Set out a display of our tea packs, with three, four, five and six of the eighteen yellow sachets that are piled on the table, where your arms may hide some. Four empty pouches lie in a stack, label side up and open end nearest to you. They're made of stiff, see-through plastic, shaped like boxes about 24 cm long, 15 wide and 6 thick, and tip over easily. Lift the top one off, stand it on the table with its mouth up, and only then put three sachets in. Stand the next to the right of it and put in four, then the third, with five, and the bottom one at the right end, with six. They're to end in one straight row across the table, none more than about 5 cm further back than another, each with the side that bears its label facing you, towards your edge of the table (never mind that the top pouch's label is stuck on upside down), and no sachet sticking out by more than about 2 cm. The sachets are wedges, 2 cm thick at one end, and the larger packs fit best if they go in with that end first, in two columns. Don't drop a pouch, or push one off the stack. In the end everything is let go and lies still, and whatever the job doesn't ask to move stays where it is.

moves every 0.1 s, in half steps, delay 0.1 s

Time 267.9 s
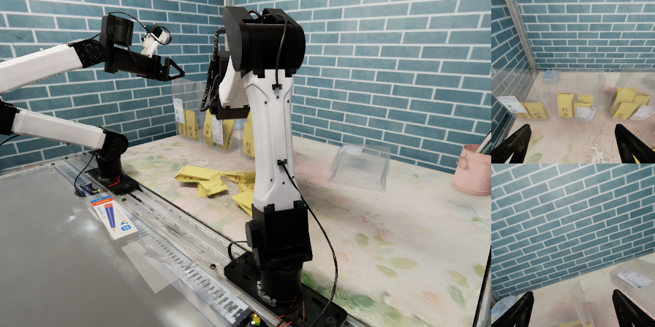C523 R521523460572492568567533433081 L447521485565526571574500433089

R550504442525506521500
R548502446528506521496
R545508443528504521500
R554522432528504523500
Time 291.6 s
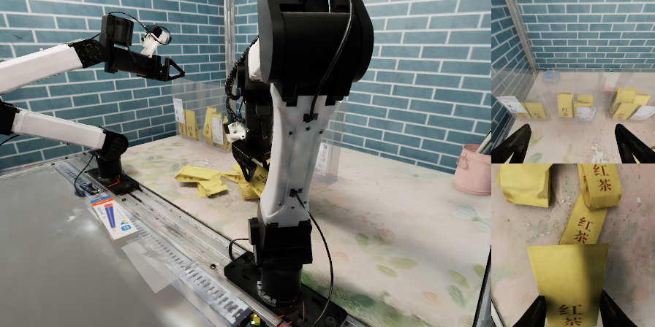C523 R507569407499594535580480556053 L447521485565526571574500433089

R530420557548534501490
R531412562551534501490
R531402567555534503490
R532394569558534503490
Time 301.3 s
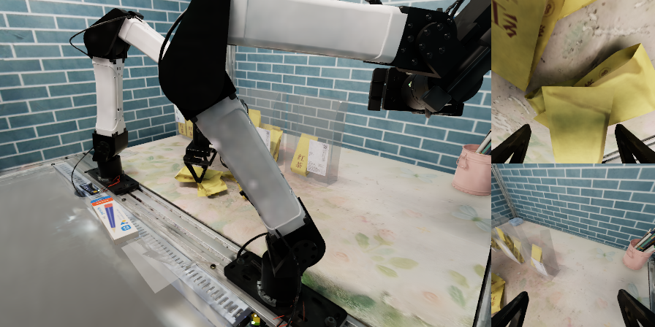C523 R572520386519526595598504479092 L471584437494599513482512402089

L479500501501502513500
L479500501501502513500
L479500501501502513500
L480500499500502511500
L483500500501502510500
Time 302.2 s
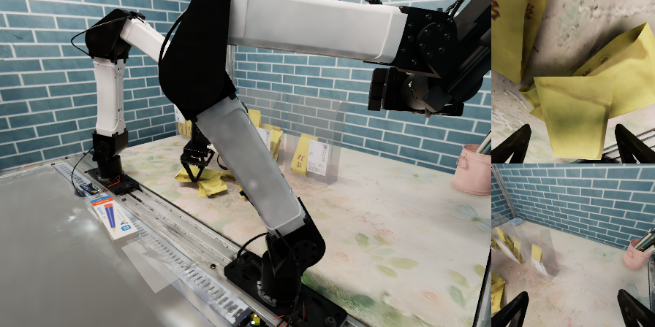C523 R572520386519526595598504479092 L469583437488598513480511403089

hold
L501500499500498500460
L501500499500498500460
L501500499500498500469
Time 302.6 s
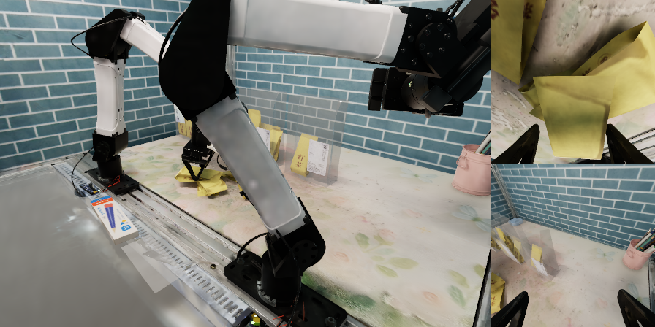C523 R572520386519526595598504479092 L469583437488598513480511403055

L500500500500500500485
L500500500500500500486
L501500501500500500487
L501500501500500500488
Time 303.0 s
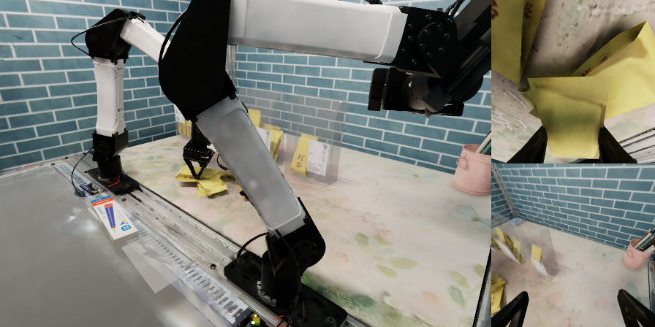C523 R572520386519527594598504479092 L469583437488598513480511403052

L500500500500500500488
L500484500500500492490
L500468500499500484490
L503444500498498472490
L506424500497498462490
L514416500500494456490
L525416501503490453490
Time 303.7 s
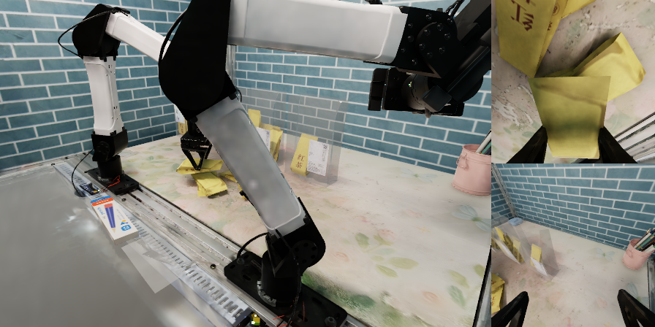C523 R572520386519527594598503479092 L471573436505599511482511402052

L537422504507486452490
L549418508510482449490
L565412510511478445490
L577406512512476439490
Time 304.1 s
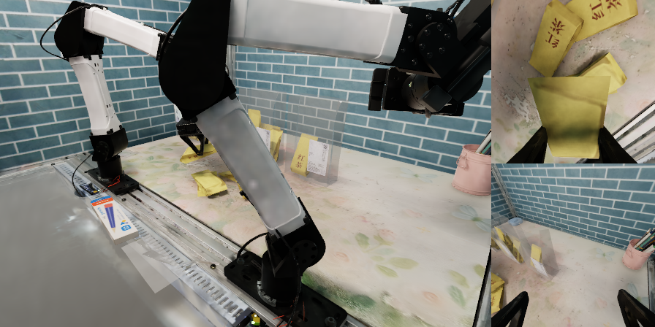C523 R572520386519527594598503479092 L473564435520597514488516402052

L585404514512474437490
L589404518512474437490
L596402520513474435490
L601398523513474432490
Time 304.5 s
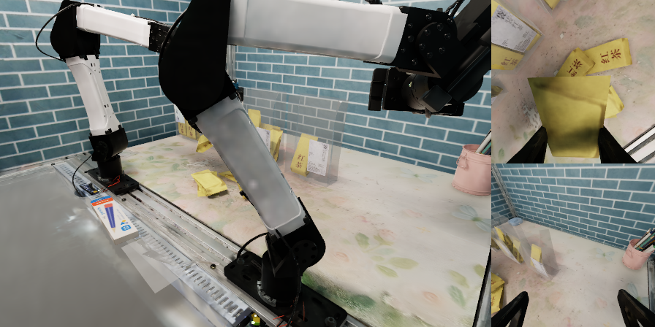C523 R572520386519527594598503479092 L485553436543588523503524403052

L606398521513474432490
L608398521513474432490
L613398520513474432490
L611396519513474432490
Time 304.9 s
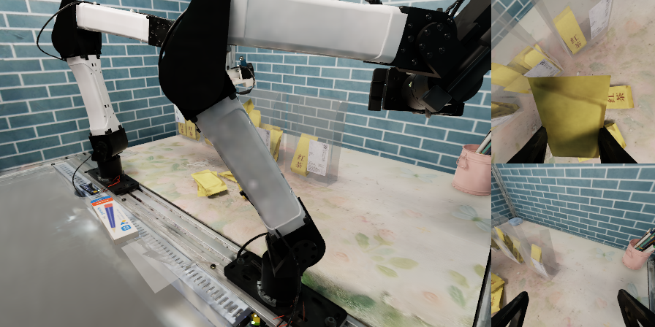C523 R572520386519527594598503479092 L496543438559575531516527405052

L608390519512476431490
L604382517509476428490
L599376517509478428490
L594372518508478427490
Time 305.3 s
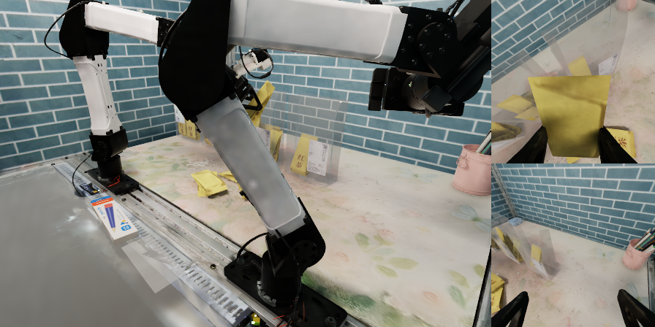C523 R572520386519527594598503479092 L511534440572556541531527409052

L590368517508478427490
L584366517506476428490
L582366519503472428490
L579368522501470428490
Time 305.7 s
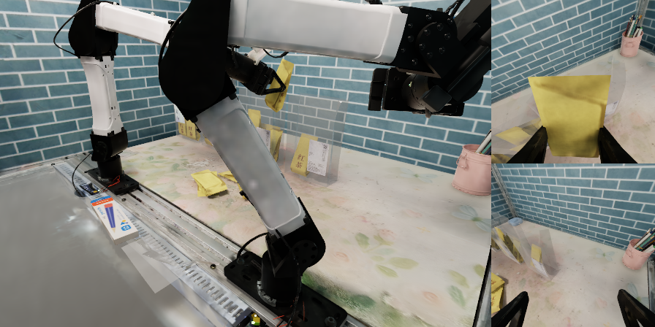C523 R572520386519527594598503479092 L524522441580534549544521413052

L580386523498466433490
L580402526493462438490
L556424524493470452490
L550452524490468457490
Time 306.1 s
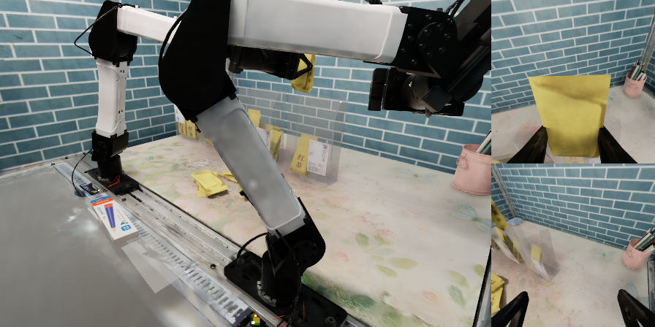C523 R572520386519527594598503479092 L539511441579514559559509420052

L552470526488466459490
L553476524488466461490
L539514521491472476490
L522536520493478487490
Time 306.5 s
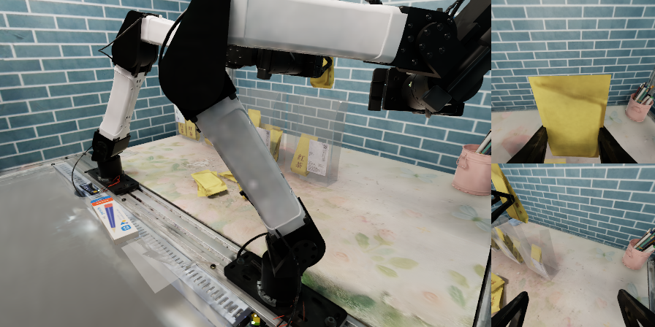C523 R572520386519527594598503479092 L551512442572506570570500428052

L514538517495482491490
L508520514495488489490
L507516507496492490490
L503510500497494491490
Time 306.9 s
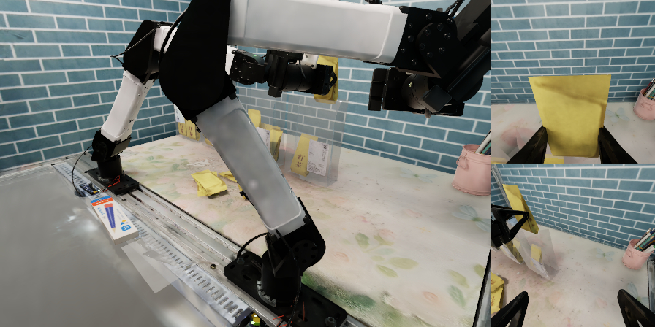C523 R572520386519527594598503479092 L553520442568509572573502431052

L504512496497496491490
L507516493499496493490
L506512495497496491490
L504508496497496491490
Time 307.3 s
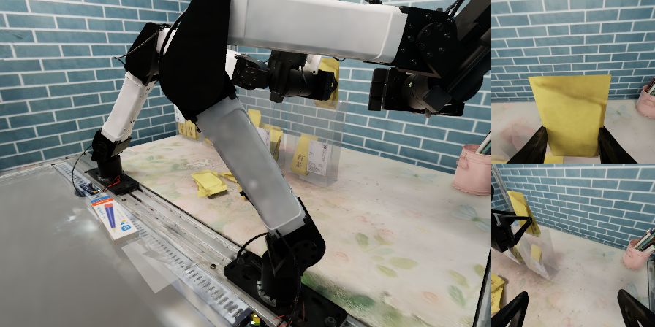C523 R572520386519527594598503479092 L554524442568510573573504432052

L502504496497496491490
L501502499497496491490
L501506499497496491490
L501508499499496493490
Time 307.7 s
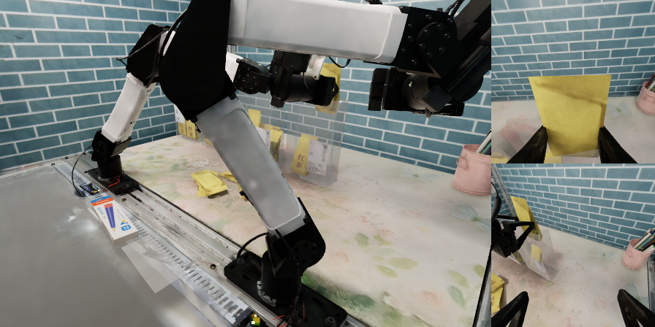C523 R572520386519527594598503479092 L554526441568510573573505432052

L501506499499496493490
L500502500497496491490
L499496501497496491490
L497494503499496490490
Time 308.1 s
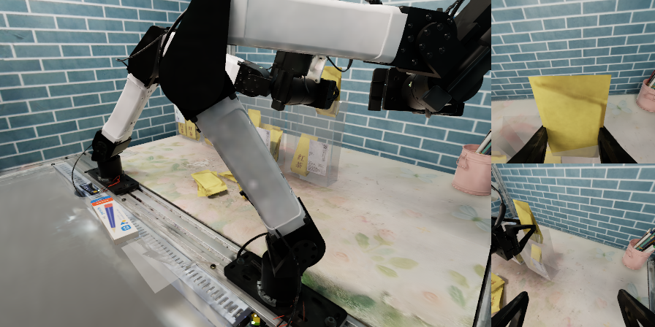C523 R572520386519527594598503479092 L555528441568511573573506431052

L497494503499496490490
L497494503499496490490
L497498503499496493490
hold
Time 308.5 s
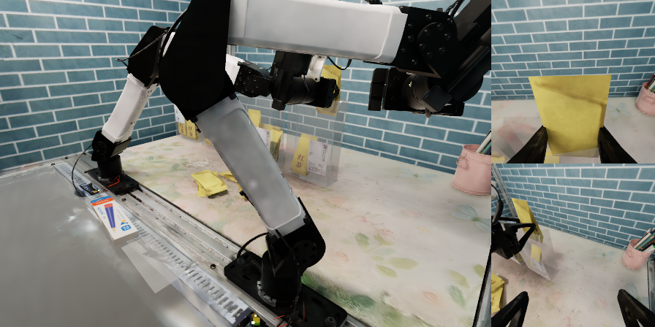C523 R572520386519527594598503479092 L555527441567509573573503432052

hold
hold
L501504499
hold
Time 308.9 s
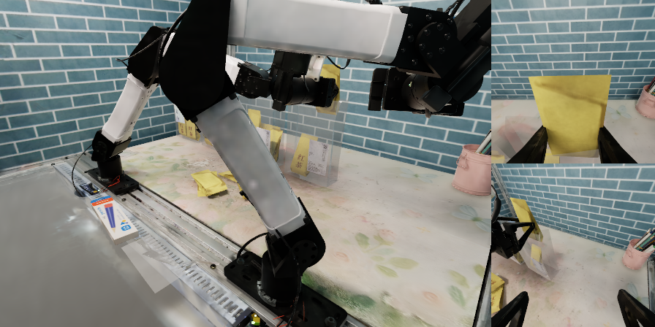C523 R572520386519527594598503479092 L554527441567508574574502433052

hold
hold
hold
hold
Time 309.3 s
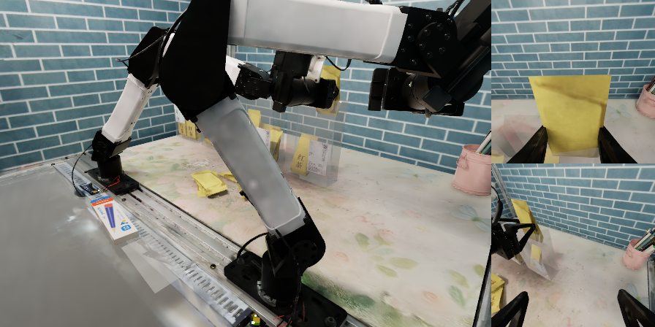C523 R572520386519527594598503479092 L555527441567508574574502433052

L500498500500502500531
L500498500500502500531
L500498500500502500521
hold
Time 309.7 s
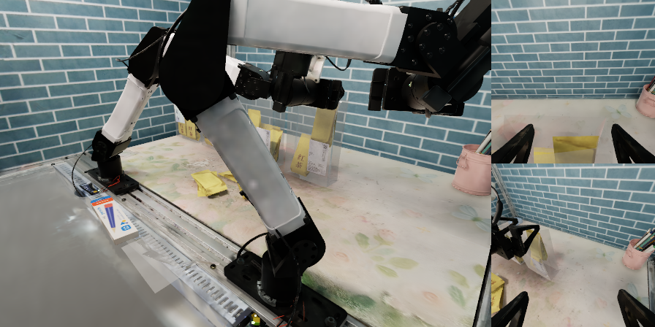C523 R572520386519527594598503479092 L555527441567508574574502433082

hold
hold
R498506518494496503500 L493478493
R495512535489492505500 L486458485
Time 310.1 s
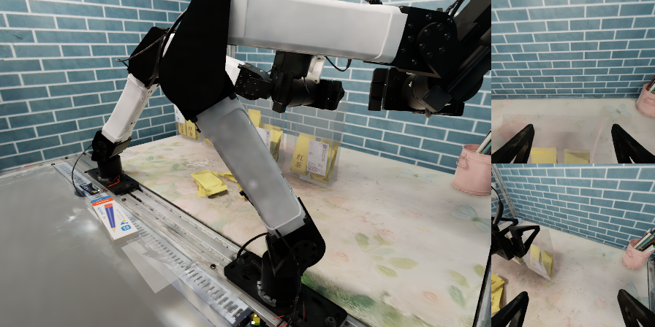C523 R572520386519527594598503479092 L555528441567509574574502433082

R486522552480486505500 L463440496499500501500
R473532559473484506500 L442422511496500501500
R473534547474488505500 L436412522494500497500
R466536540472490499500 L424422539492500497500
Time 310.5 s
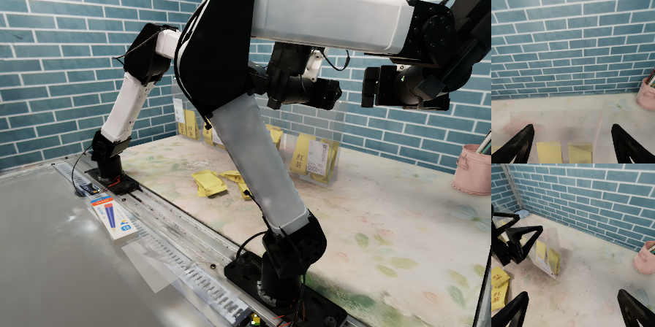C523 R569522395510534593599503488092 L551525440568511573573506432082

R464538534470490498500 L422446546492500500500
R456538538468486495500 L421472553491500505500
R470532523475492496500 L442482546493500504500
R467534520473492495500 L439480546493500501500
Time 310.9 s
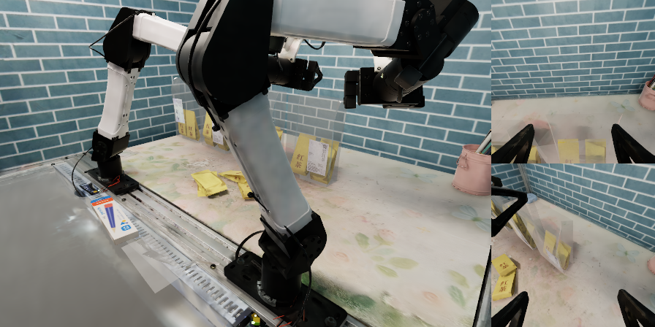C523 R563526402503546589600500497092 L540518445568514572572505431082

R463536522472490494500 L434480546493502501500
R450536531469484493500 L421480553491502503500
R466530519475490494500 L438472545493500498500
R468534516473490495500 L437470543492500497500
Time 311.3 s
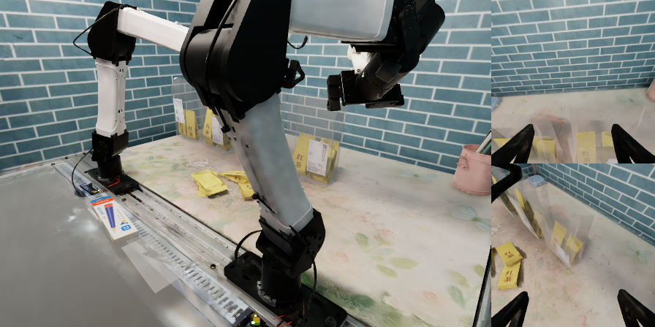C523 R555530408496557582600496507092 L528517453568518571571505430082

R463536519472490494500 L432480542493502498500
R450538528469484493500 L421488550491502503500
R464532517476488495500 L437482541493502498500
R467532515475490494500 L438476539493502498500
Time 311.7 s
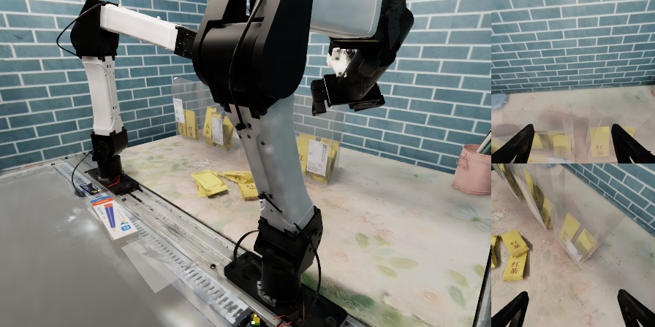C523 R548533412492565576599495515092 L520516458568521570571504430082

R461534517472490494500 L434484538493502498500
R445536527469484493500 L422492546493502501500
R460530516475490496500 L437490538
R463534513473494495496 L437486535494502500500
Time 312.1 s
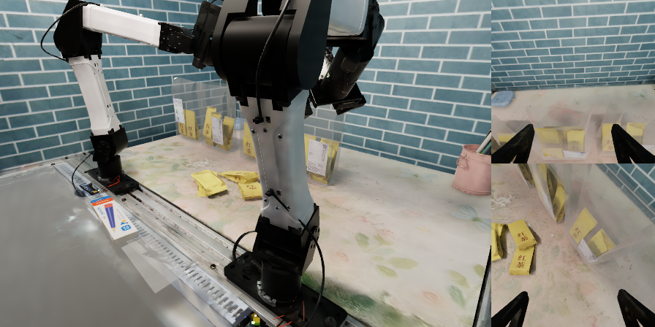C523 R541537417488574567597493525092 L510514464569523569570502429082

R459536514472492494500 L434490535494504500500
R443538524468488492500 L420498543494504503500
R460532513473492495500 L435494534
R462534509472496494500 L438492528
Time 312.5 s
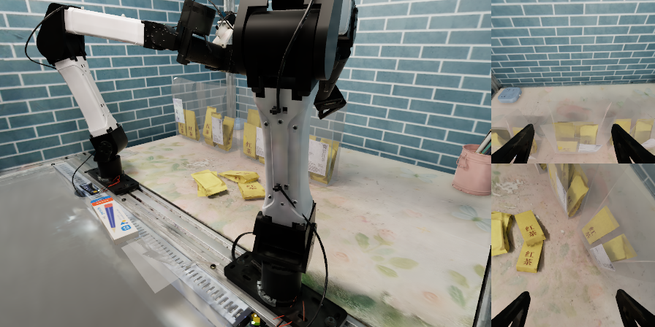C523 R533542421485581556594493534089 L499513470569524568570500429082

R456536509472494491500 L436500528497506503500
R442540517468490489500 L421508536497504506500
R454536510473494492500 L437498527
R459536506473496489500 L439496522499504501506
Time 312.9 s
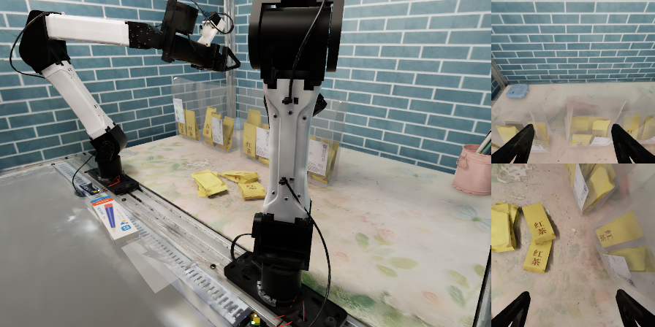C523 R523547426485589544590494543089 L487513477569525568570498429082

R456536506472496488500 L436506522497504503506
R442540514469490485500 L420514532
R455536507475492488500 L437506521
R460540505473494487500 L439502517499502501500
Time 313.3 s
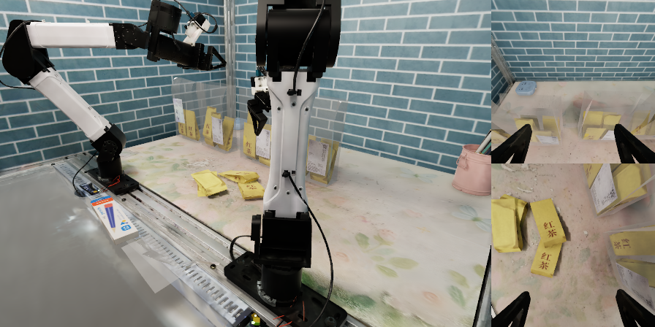C523 R515550429487593535587493549089 L477513481569526568571497430087

R457542507472492485500 L437508518
R444546520471488484500 L421514525498500504500
R456542509476490487500 L437508515
R464548506475490488500 L443510504501502501500
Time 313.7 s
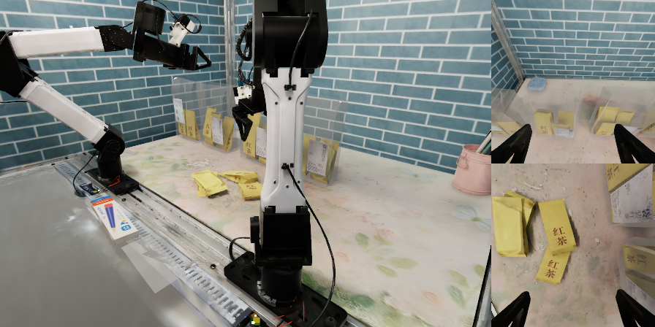C523 R506556434491596525583494556089 L465514486566527570573496432087

R470550512476488489500 L442516500501502501500
R460558527473484489500 L428526505500498503500
R464554515476486492500 L442518503
R471560508475484494500 L455518490499502501506
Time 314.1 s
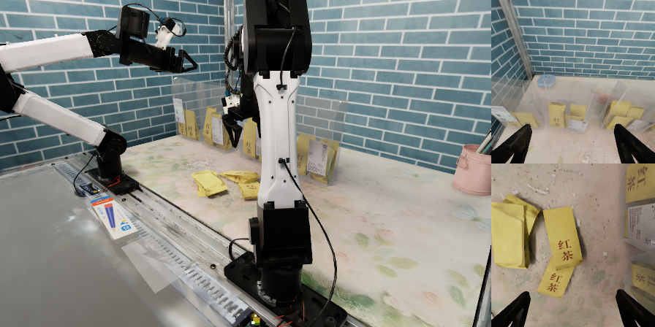C523 R500563440493598517579495561089 L454516488564526572576496435087

R480564508475484496500 L467526482499506501506
R480572519475482496500 L464536479
R481564507476484498500 L469524485
R483564491475486499500 L485510487
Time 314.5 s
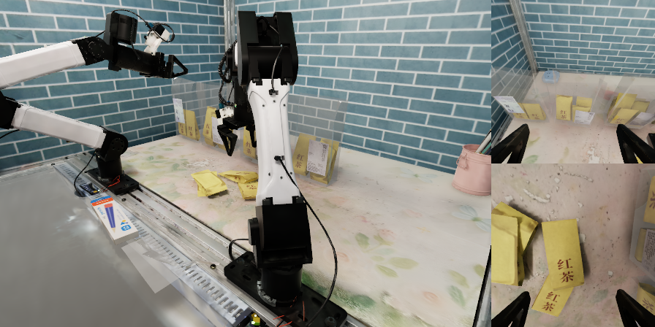C523 R496574447494600507575499567089 L447521487564526573576495435092

R489556483476490501500 L497500491
R489554486479492501500 L499498493
R491548481479492501500 L497496497
R492544477480494499500 L497496497
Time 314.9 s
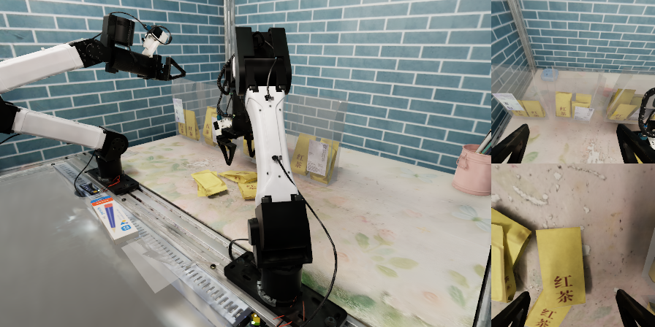C523 R496580448494600502573503568089 L447521486565527571575495433092

R492536477482494501500 L496494498
R492532477483496500500 L496496498
R492532477483496500500 L496496498
R494528476483496500500
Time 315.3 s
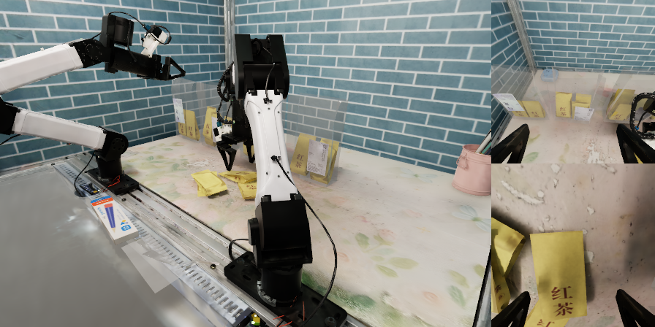C523 R496584448495600499572505569089 L447521486565526571574495433092

R494528476483496500500
R495530474483496500500
R494532473483496500500
R494528473483496500500
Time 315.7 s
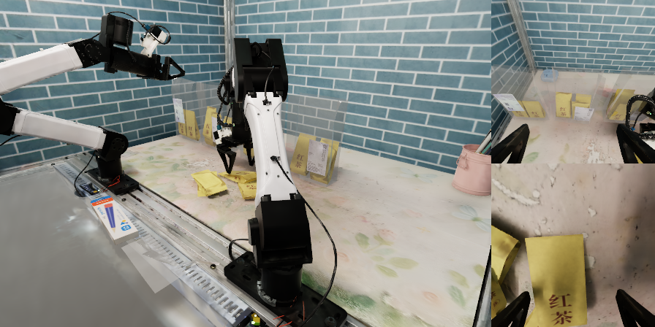C523 R495586448495600497573506569089 L447521485565526571574495433092

R494522473484496501500
R494518476486496500500
R494514476487496501500
R494514476487496501500
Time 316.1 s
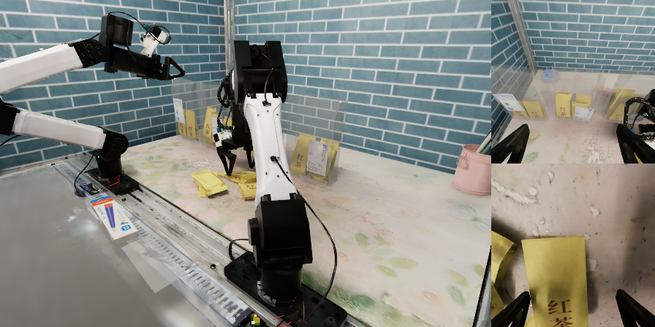C523 R496588448495600496573506569089 L447521485565526571574495433092

R494514473487496501500
R494512476487496501500
R495510480490498501500
R498506486493498501500
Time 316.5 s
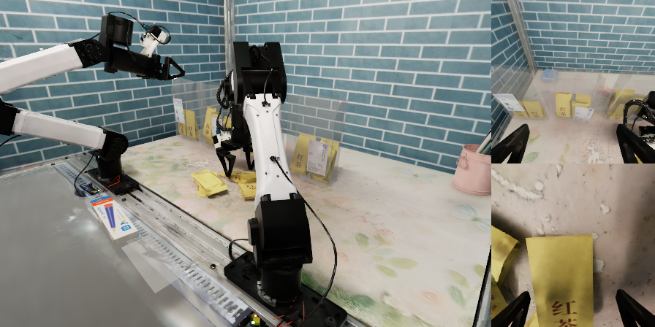C523 R495589446495600492572509569089 L447521485565526571574495433092

R500502494
hold
hold
hold
